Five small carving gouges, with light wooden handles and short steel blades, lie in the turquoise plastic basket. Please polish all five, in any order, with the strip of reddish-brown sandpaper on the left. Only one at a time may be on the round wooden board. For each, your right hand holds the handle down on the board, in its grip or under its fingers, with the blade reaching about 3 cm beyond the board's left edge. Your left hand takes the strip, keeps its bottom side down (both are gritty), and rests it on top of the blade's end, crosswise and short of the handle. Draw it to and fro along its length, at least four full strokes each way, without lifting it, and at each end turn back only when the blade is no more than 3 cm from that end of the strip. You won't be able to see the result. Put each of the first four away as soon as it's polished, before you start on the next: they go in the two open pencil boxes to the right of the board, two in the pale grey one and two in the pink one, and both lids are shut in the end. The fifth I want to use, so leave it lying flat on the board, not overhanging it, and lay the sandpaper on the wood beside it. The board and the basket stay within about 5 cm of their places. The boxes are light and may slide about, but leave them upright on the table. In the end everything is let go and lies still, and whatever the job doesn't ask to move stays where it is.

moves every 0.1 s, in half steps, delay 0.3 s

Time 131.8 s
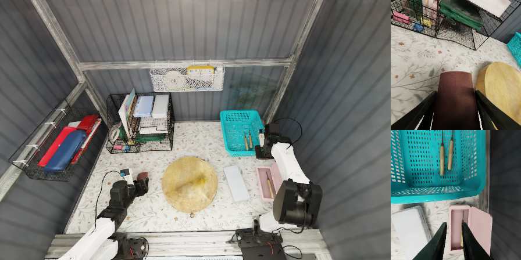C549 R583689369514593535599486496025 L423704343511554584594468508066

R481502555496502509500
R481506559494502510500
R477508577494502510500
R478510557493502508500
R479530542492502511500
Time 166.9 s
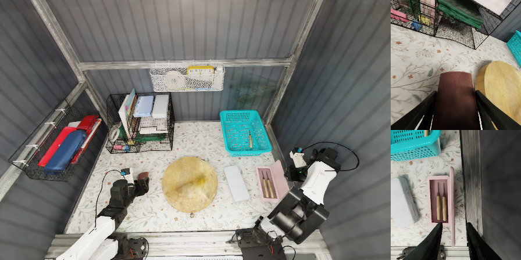C549 R608689339496594534600507493040 L424704343512555583594468507066

R496524513505500497466
R496492518508500480484
R488484515506500463500
R483484511503500449500
R487484505500504444500
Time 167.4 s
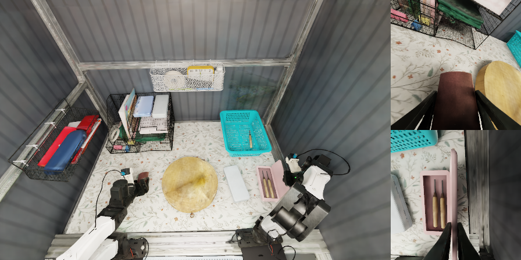C549 R607701339493594534599510494010 L424704343512555583594468507066

R494486501499508442500
R496488497499510442500
R498492496500512439500
R499494494500514439500
R500498491502514438500
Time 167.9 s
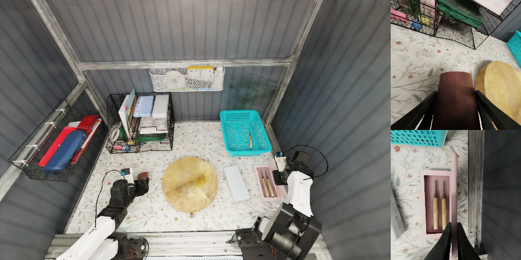C549 R599699341516592535598482500008 L424704343512555583594468507066

R497500490502514438500
R496504488502516438500
R496504488502516438500
R498508488502516438500
R499512485502514438500
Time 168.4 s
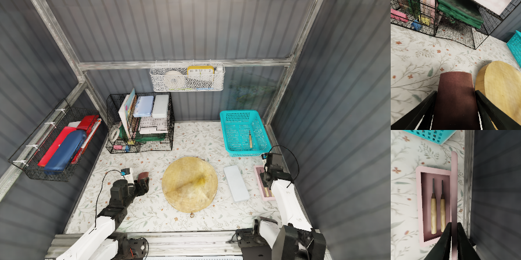C549 R594701341546581536586450502008 L424704343512555583594468507066

R499512485503514437500
R499510485503512437500
R501512484503510437500
R501514481503510437500
R501506481506508468509
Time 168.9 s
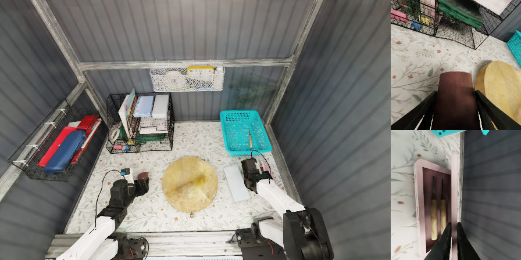C549 R589705341572561534564423502008 L424704343512555583594468507066

R500496482505506497509
R491494487507504526522
R479500491507504539516
R471514492504504547524
R466522495503504548517
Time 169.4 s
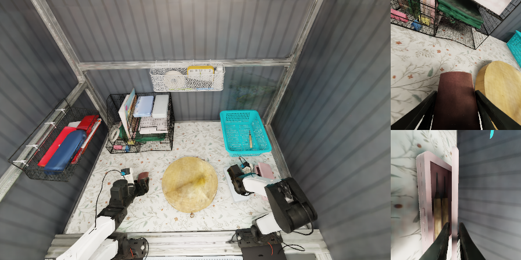C549 R586709341583545533548412501020 L424704343512555583594468507066

R472516499503504537509
R476514501504502538500
R477514503505502540500
R477512503504502538500
R478518500502500542500
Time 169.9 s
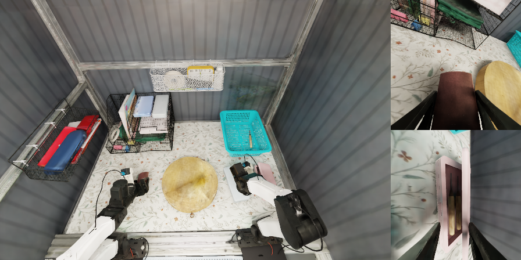C549 R582712340569565533569427499048 L424704343512555583594468507066

R478522500500498547500
R480520501504498554500
R479522499503496557500
R483524498501492558500
R484524495499490559500
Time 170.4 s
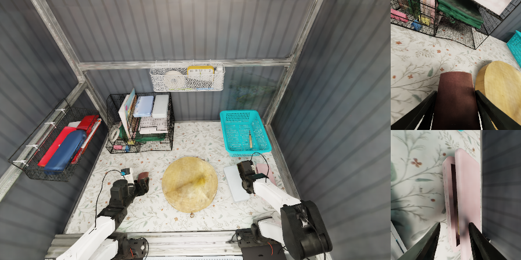C549 R580714340552579533584446494048 L424704343512555583594468507066

R481520494500490543500
R477516494498488526500
R476512492498488513500
R482510491497492508500
R486510491498496505500
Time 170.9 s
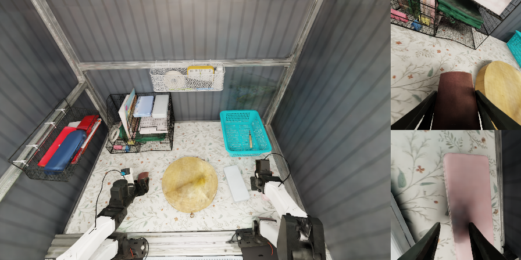C549 R581716340527590535596475490048 L424704343512555583594468507066

R489508492498496505500
R489508492498498505500
R491508491496498505500
R492508493
R494508492
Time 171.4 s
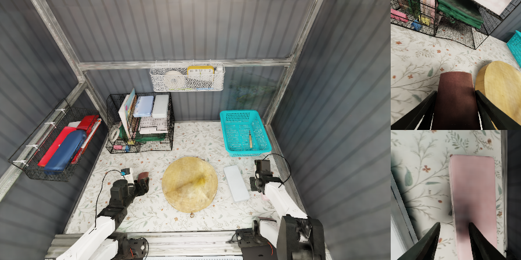C549 R580716341523590536597477493048 L424704343512555583594468507066

R494508492
R494508492
R495508494
R495462503498500505500
R496416509499500507500
R499372519500502509477
R510340536508506503477
R519356562507508501488
R524388576503510501500
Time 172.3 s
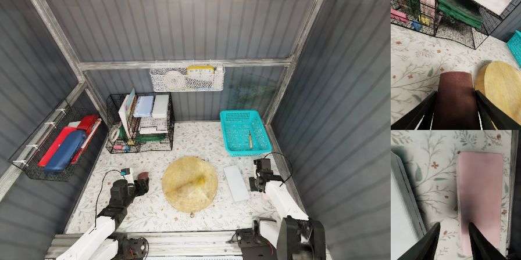C549 R576712340516593533599484497043 L424704343512555583594468507066

R528436587498510501500
R529462589501510497500
R529468591505510497500
R529468573510510493500
R531466581512510494500
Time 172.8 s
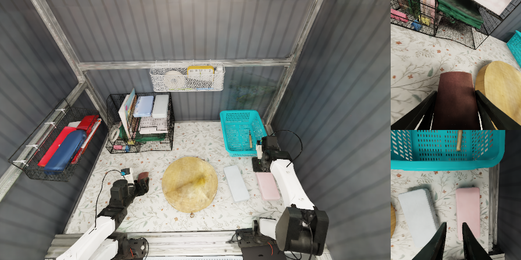C549 R576692354510594534599490497026 L424704343512555583594468507066

R533466589514510493500
R537464609514510493500
R534468586514510493500
R537468587514510493500
R537468591514512493500
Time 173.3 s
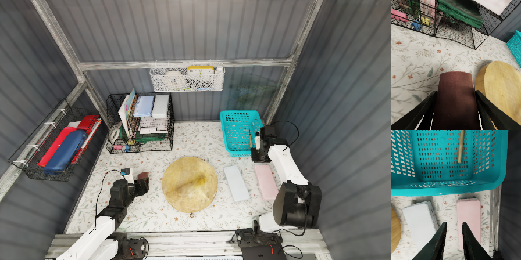C549 R577692367507595531600494496026 L424704343512555583594468507066

R540468610514512493500
R535474583511510492500
R535482579510510493500
R534488582511510494500
R538492602511510494500
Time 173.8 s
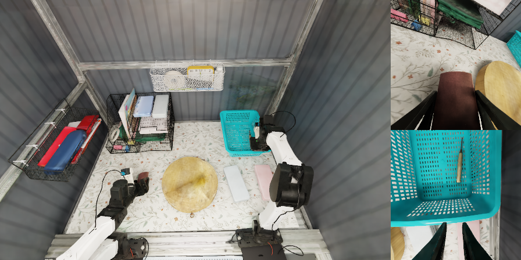C549 R579691383505594533600496494026 L424704343512555583594468507066

R536492578510510493500
R533508566511510494500
R531524558511510494500
R532536569512512494500
R533526566514512493500
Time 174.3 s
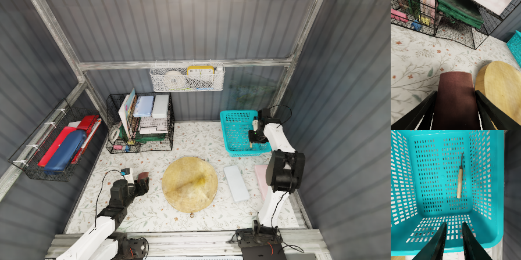C549 R580694396503594533600499494026 L424704343512555583594468507066

R533518559516510492500
R531506556518510491500
R531508551518510491500
R532516544513510491500
R531518538511508492500
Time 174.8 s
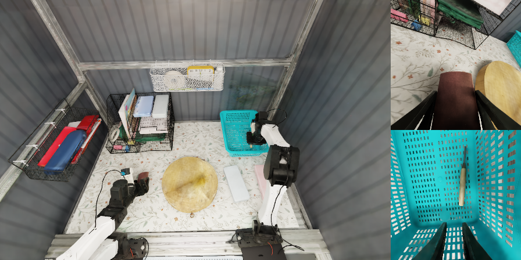C549 R579704401501595532600502492026 L424704343512555583594468507066

R531516533511508492500
R531514529511508490500
R531512529511510490500
R532510531509510491500
R531512529509510491500
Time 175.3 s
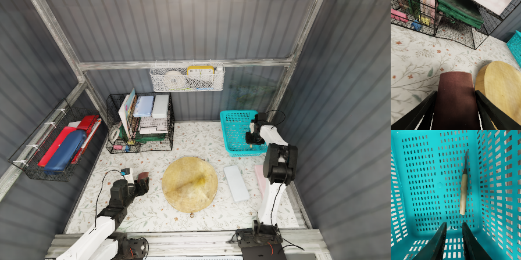C549 R579708404500594534600503492026 L424704343512555583594468507066

R532508526508508489500
R532500526508508489500
R531496524508508489500
R533494524508508489500
R533494524510508488500
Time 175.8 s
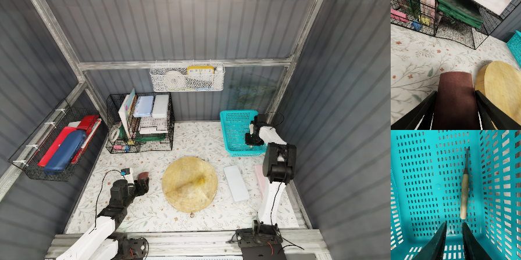C549 R579712405499594535600504491026 L424704343512555583594468507066

R533492524510508488500
R529492521508508489500
R522494516505506493500
R513492511503504494500
R507490510
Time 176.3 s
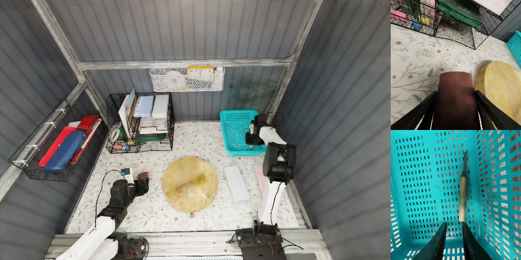C549 R581712406501593537599503490026 L424704343512555583594468507066

R504490507
R499494503
hold
hold
hold
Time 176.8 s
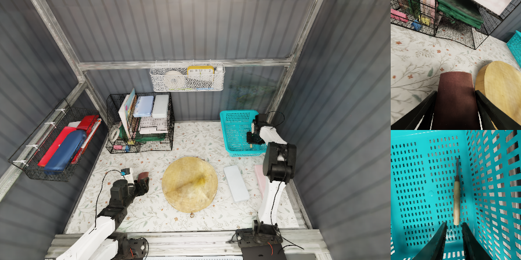C549 R583711408505592538599500488026 L424704343512555583594468507066

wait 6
R502514499500500496500
R505528502498502492500
R507536501499502489500
R508546498498502492500
R505552493495500496500
R502548495
R500536496
R500534496
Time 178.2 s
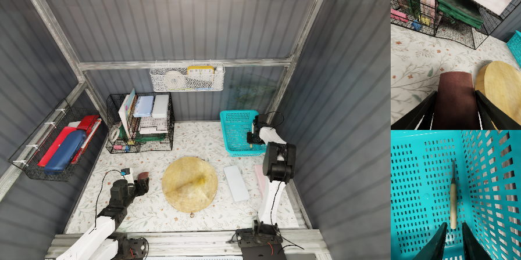C549 R585713409509592539599497486026 L424704343512555583594468507066

R501536493
R500542491
R502544490495500498500
R502538490
R500530491
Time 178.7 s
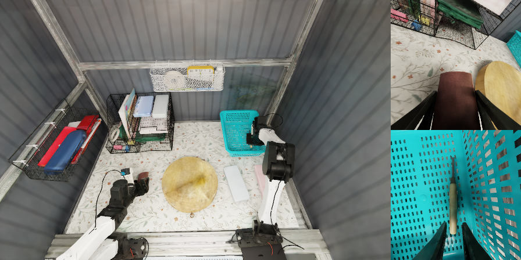C549 R585716409509591540599496486026 L424704343512555583594468507066

R500524491
R500522491
R500524491
R500524491
R500522491
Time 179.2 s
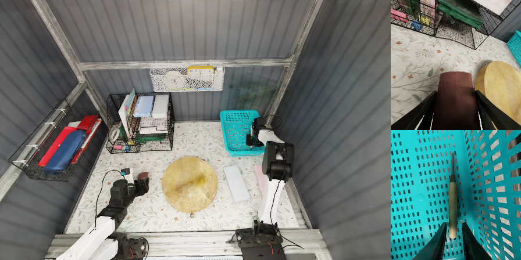C549 R585718409509591540599496486026 L424704343512555583594468507066

R499516494
R498506496
hold
hold
hold
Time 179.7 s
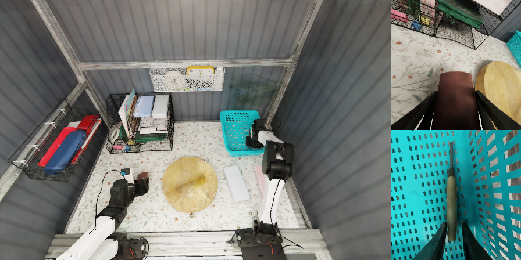C549 R585722408509592537599496486026 L424704343512555583594468507066

R498498501500500500475
R498498501500500500475
R500498500500500500488
R500498500500500500488
R500498500500500500488
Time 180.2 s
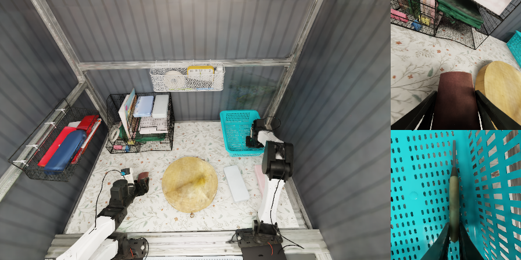C549 R585722408510592538599495486013 L424704343512555583594468507066

R498468496
R496438493
R493410490
R494406497
R495384498508500498490
R495374498508500498490
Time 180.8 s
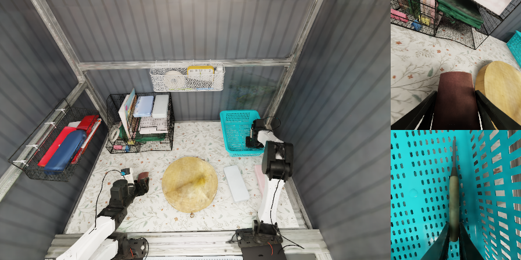C549 R585721407509593535599495486013 L424704343512555583594468507066

R495366494506500499490
R496386493506500499490
R493390479504494500490
R490394464503488501490
R487384462503482501490
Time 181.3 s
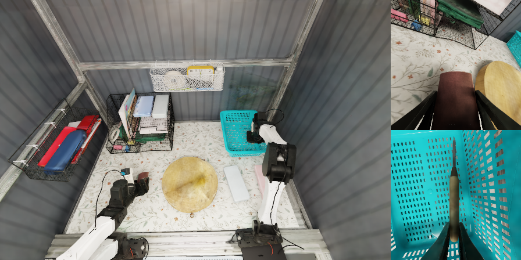C549 R584706407510593536599495487013 L424704343512555583594468507066

R471384457505472502490
R453392450506462503490
R449414450505462504490
R431442450503460505490
R419470450500458504490
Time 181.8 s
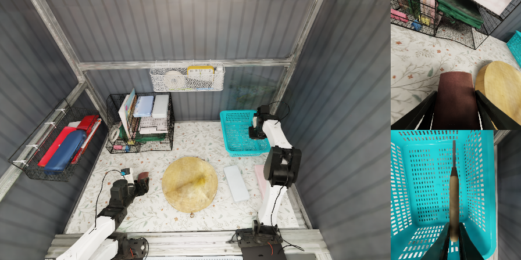C549 R582692402508593536600494495013 L424704343512555583594468507066

R418486451498460505490
R414484457501460506490
R416476460505462506490
R414472461507462505490
R410472461508462507490
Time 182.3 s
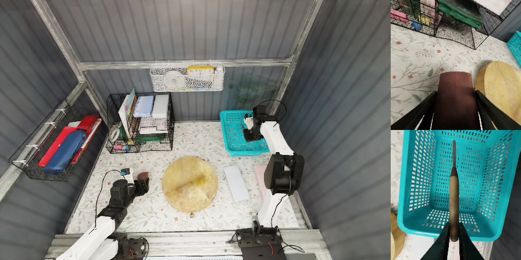C549 R569687394498594535598495519013 L424704343512555583594468507066

R410472466508462507490
R414476466508462507490
R414478466508462507490
R413478462508462507490
R413476464508462507490
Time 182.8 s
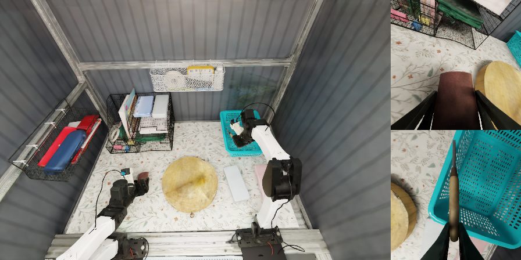C549 R552688386489594531591497542013 L424704343512555583594468507066

R412476465507462510490
R413476464507462510490
R415478463506464511490
R413478460505462509490
R413478460505462509490
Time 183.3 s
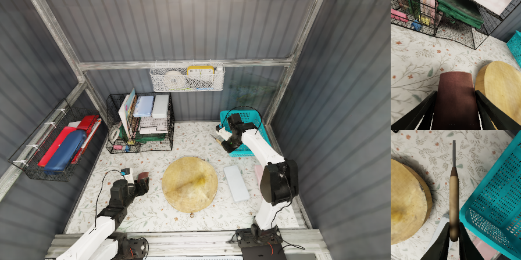C549 R536689379481594527578498562013 L424704343512555583594468507066

R414480461505462509490
R414482461503464510490
R414484461503464510490
R413486464503464510490
R410492466501462511490
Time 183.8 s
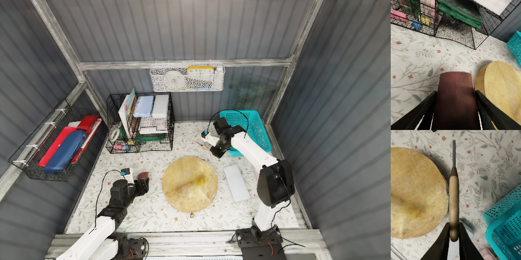C549 R519689372474594522561499579013 L424704343512555583594468507066

R409494469500460509490
R414494473500462509490
R415498472500462509490
R416502469498462510490
R421506469498464510490
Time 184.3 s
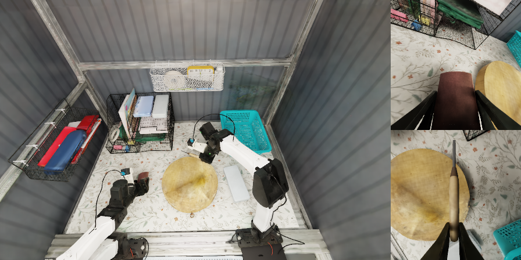C549 R503691364469594514541500591013 L424704343512555583594468507066

R422516468498464510490
R422522468499464512490
R421528469499462512490
R422536471499462512490
R424540472499462512490
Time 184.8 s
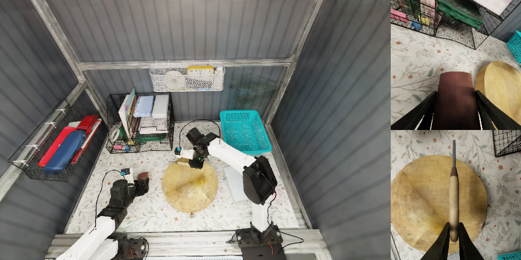C549 R489696358466594505519501598013 L424704343512555583594468507066

R434532478500466513490
R453530488500476513490
R467532497500486513490
R478520498499492512490 L517500502
R487514493497494506490 L531502504
